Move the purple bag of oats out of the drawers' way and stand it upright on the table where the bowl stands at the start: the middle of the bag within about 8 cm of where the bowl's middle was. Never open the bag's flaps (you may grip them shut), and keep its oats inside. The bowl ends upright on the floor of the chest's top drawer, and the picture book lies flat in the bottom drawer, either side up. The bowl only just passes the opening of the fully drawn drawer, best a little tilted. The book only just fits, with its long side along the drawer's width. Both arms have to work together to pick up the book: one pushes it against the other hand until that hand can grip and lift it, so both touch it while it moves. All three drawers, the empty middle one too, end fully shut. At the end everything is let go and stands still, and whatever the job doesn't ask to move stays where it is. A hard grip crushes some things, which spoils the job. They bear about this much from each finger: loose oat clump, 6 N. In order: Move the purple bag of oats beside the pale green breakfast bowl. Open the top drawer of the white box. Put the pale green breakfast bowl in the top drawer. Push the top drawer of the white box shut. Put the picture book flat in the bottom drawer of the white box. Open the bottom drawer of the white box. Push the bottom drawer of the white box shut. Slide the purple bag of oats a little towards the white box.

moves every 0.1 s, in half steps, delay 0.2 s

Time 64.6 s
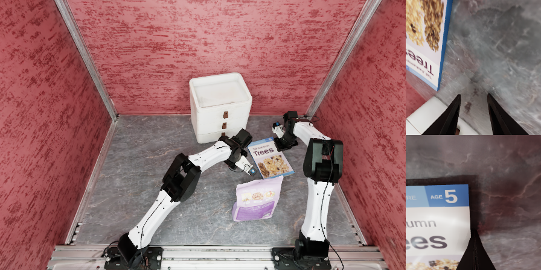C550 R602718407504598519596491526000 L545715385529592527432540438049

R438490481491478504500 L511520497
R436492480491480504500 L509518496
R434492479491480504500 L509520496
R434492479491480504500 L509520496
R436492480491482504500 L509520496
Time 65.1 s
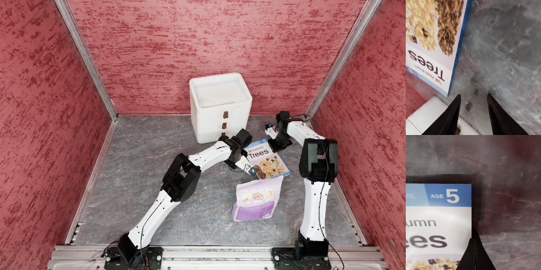C550 R595719405504599516593490536000 L545714385529592527432540438049

R439492479493482505500 L509520496
R439494479493482505500 L508520498
R439494479493482505500 L505518498
R437494478493482505500 L502512501
R435494472490484510500 L500512500
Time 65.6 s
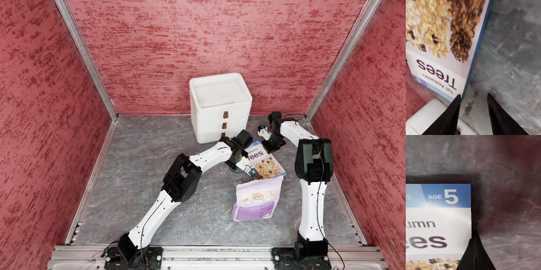C550 R587719404505599513589490544000 L546715385530592527432540439049

R438496472487486516500 L500512500
R451496474489490517500 L498510499
R453494473487492520500 L499512497
R453494473486494522500 L497512496
R451494472485494524500 L497512496
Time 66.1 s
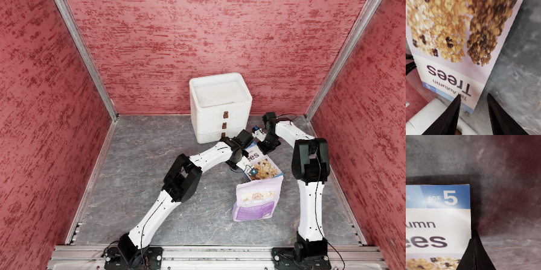C550 R581719402502599511587493550000 L547715385530591528432541439049

R457494475487494520500 L496510495
R457494475489496521500 L496510495
R455494474488496523500 L496512495
R450494471487496525500 L496512495
R450494471485494524500 L496512495
